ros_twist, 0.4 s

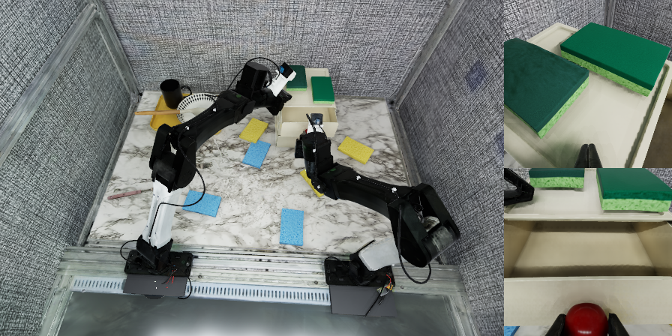R 390 -149 191, 95 0 -32, 1 -100 1, 31. L 508 -77 238, 53 -74 -43, -82 -58 -1, 0. Camera -200 6 900, 54 3 -84, 5 -100 0

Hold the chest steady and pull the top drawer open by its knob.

right_twist: {linear: {x: -0.090, y: -0.001, z: 0.000}, angular: {x: 0.00, y: 0.00, z: 0.00}}
right_gripper: {position: 0.000}
left_twist: {linear: {x: 0.000, y: 0.000, z: 0.000}, angular: {x: 0.00, y: -0.01, z: 0.00}}
left_gripper: {position: 0.000}
